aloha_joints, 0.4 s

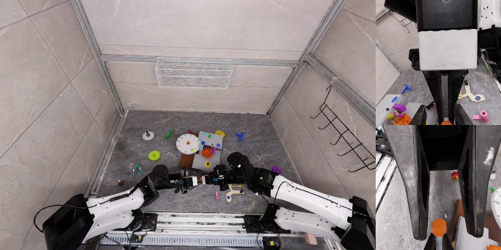R joints 53 61 38 -16 -20 -46, 149 -15 176, 17 79 -59, 91 11 40, 8. L joints -48 57 12 40 32 30, 138 11 210, 16 -99 -6, -89 -12 -45, 31. Camera -119 83 849, 65 -1 -76, 1 -100 3
[-0.843, 0.991, 0.216, 0.693, 0.550, 0.516, 0.33, 0.921, 1.064, 0.655, -0.274, -0.356, -0.799, 0.09]

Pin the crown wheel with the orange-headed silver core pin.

[-0.839, 0.998, 0.206, 0.591, 0.526, 0.517, 0.33, 0.921, 1.055, 0.652, -0.274, -0.356, -0.799, 0.00]
